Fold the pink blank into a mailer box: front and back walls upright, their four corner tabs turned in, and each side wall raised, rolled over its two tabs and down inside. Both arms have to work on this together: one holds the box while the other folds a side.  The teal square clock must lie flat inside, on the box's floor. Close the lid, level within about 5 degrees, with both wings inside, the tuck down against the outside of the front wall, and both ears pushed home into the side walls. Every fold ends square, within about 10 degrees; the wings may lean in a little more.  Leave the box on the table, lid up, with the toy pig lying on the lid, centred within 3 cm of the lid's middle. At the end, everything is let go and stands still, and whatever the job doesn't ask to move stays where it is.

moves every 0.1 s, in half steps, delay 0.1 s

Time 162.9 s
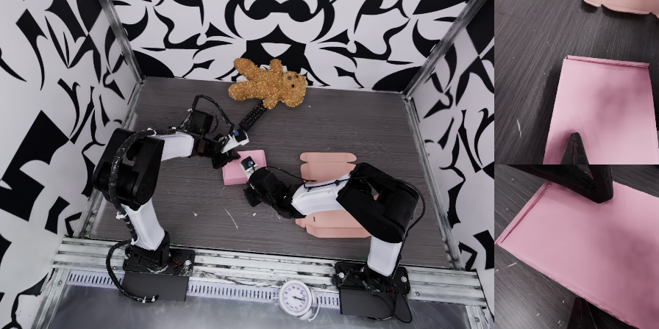C561 R503706347457569558581502558000 L496698369569570519525502403000

R556496496489518487500 L495508484492500505500
R548494496493512490500 L495508484492500505500
R544492495496508494500 L495508484492500503500
R542494495498506494500 L495508484492500503500
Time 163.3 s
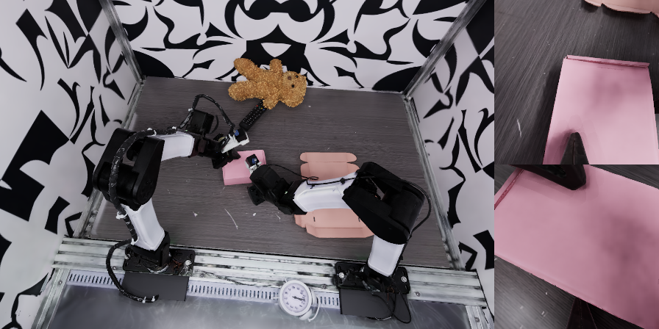C561 R508707347463574557585502553000 L496698369569570519525502403000

R540494495498506494500 L497508486494500502500
R534496497498506494500 L497508486
R530496500498504494500 L497508488
R530498500498504494500 L497506488
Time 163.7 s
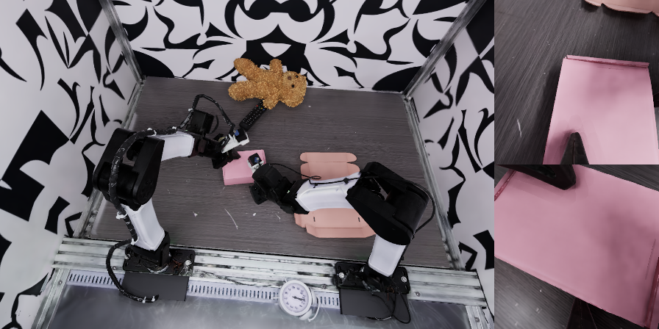C561 R509706348463574556585502553000 L496698369569570519525502403000

R528496502498504494500 L497508486
R528496502500506494500 L497508486
R528496502500506494500 L497508486
R526494502502506494500 L497508488
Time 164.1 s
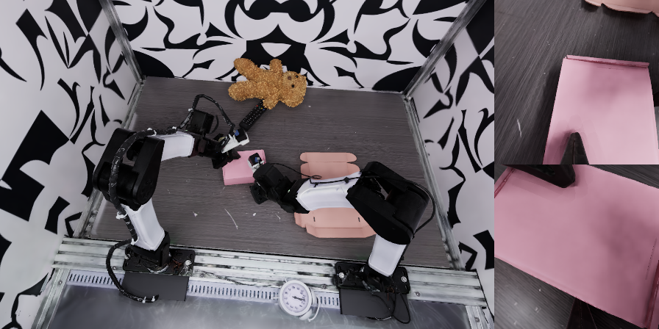C561 R509707348463574555585503553000 L496698369569570519525502403000

R526494502502506494500 L497508488
R528494502502506494500 L497506486
R526494502502506496500 L497508486
R520496500502504496500 L497508488
R510500499 L497508486
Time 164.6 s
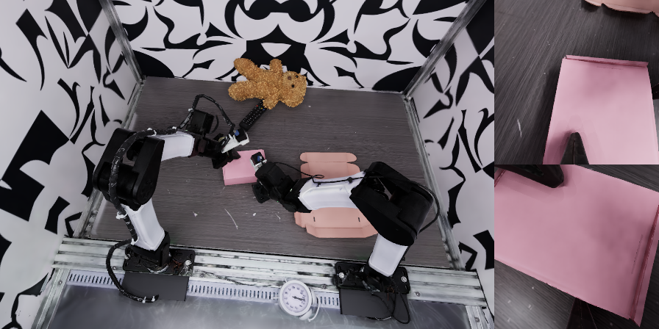C561 R512706348465575556586502551000 L496698369569570519525502403000

R504502498 L497508486494500502500
R502504496 L497508486
R500502496 L497508486
R500502496 L497506486
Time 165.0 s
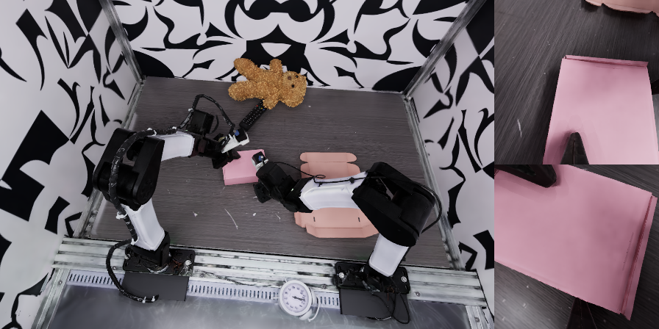C561 R513706349466575557586501551000 L496698369569570519525502403000

R498502496 L497506486
R496500496 L497508486
R496500496 L497508486
R496500496 L497508486
R496500496 L497508486
R496500496 L497508486
R497492484 L497508486
R500484472 L497506486
R495460462498488500514 L497502492
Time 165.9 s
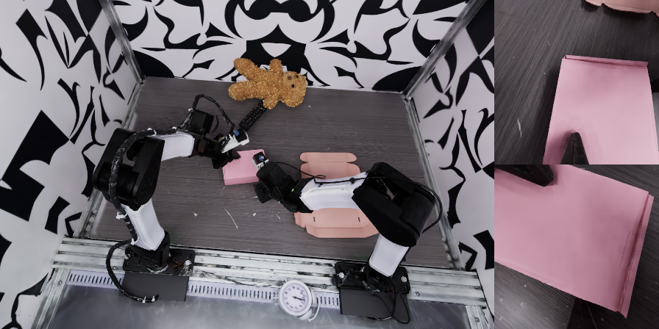C561 R514705348467575558586500550000 L496698369569570519525502403000

R486442453498478500510 L500496496
R480438451496470498507 L500492500
R475434430494458496508 L492466503
R469434410491448493510 L484440505
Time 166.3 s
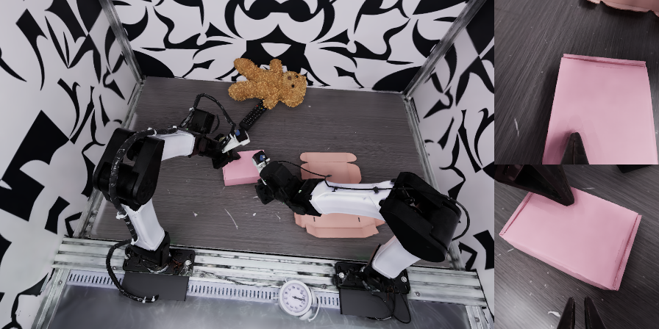C561 R513695343461573557582500557012 L496698368567572517525499403000

R464430392492442495516 L456416505500488500500
R461426385492440495510 L436390509504476502500
R466442390492444495515 L423380522514468499500
R470456396492450495510 L424382530518468497500
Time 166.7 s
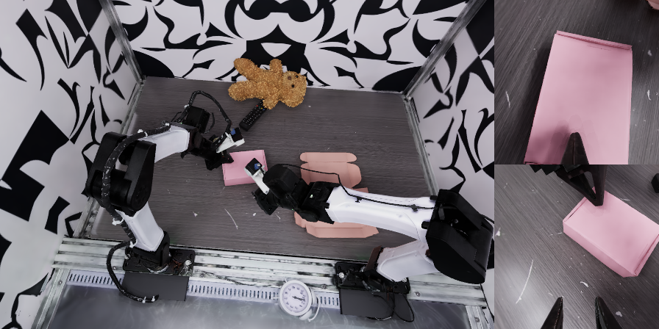C561 R509682329449573545565499576032 L489694363560579512531491405000

R477470405491456493506 L432400529518472497500
R479474405492458495511 L430412527516472497500
R477468405494458496511 L430412529518472499500
R475466408494458498505 L430410533522472498500
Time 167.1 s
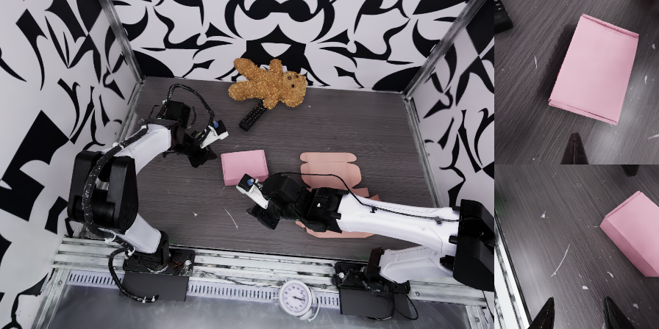C561 R506677314443576532547499588047 L476687362554582519546490412000

R475466408494458498510 L428410535524474498500
R475468406494458498510 L424412536524472498500
R477472405494460498506 L424416534524474498500
R477476401494460498511 L426426534524474500500
